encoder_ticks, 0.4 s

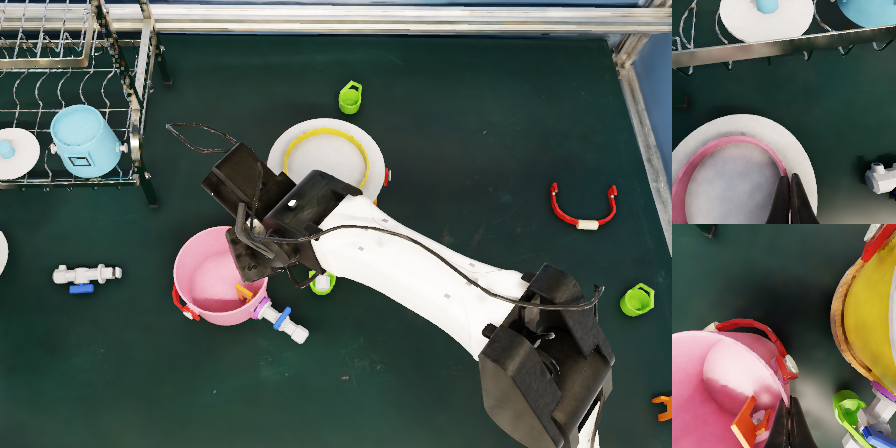R joints 50 118 97 -49 3 26, 319 50 108, 27 22 -94, 40 -91 -10, 3. L joints 33 90 38 -2 28 33, 336 427 57, 69 -12 -72, -16 -99 0, 4. Camera -4 4 866, 43 -6 -90, -3 -100 5
2618,3386,3156,1486,2086,2343,3,2419,3074,2483,2022,2368,2421,4

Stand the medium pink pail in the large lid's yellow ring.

2595,3325,3252,1386,2099,2444,0,2419,3073,2483,2022,2368,2422,0
